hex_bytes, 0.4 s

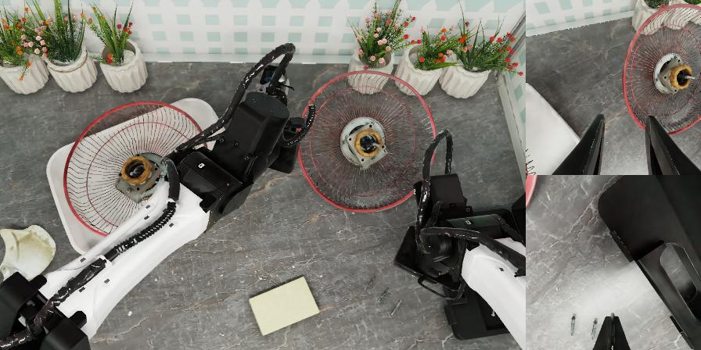R 287 805 218, 8 99 14, 89 -1 -46, 2. L 44 665 405, 36 60 72, 92 -12 -37, 32. Camera 867, 2 90 43, 100 -2 0

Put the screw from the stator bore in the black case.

8B88E86CC83E8B470BFFF800800800800800800A41
